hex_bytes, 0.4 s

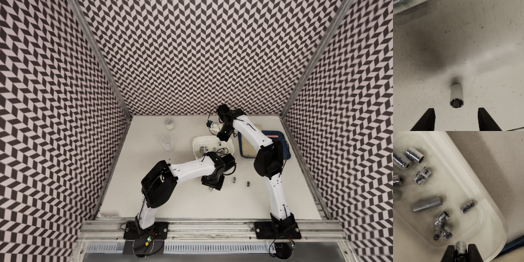R 139 774 565, -12 98 18, 50 -9 86, 11. L 66 828 304, 0 100 -1, 93 0 -37, 42. Camera 882, -1 78 63, 100 2 0

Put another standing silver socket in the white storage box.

8047F17FC7F98017F9FFF8007FD8047FE80080786E
